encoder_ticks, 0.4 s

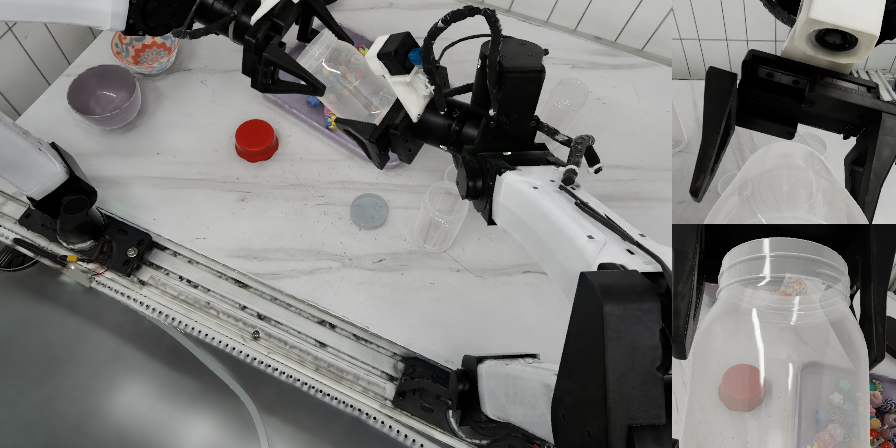R joints 27 75 37 17 -49 -28, 257 -30 213, 20 95 -24, 97 -15 20, 93. L joints -26 80 50 3 61 23, 256 18 246, 0 -97 -22, -100 -1 3, 75. Camera -134 -173 681, 41 19 -89, 42 -91 0
2355,2902,2471,2242,1489,1734,93,1755,2959,2613,2085,2738,2304,75

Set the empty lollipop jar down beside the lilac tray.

2216,2781,2456,2062,1395,1664,93,1756,2962,2732,1753,2647,2480,64
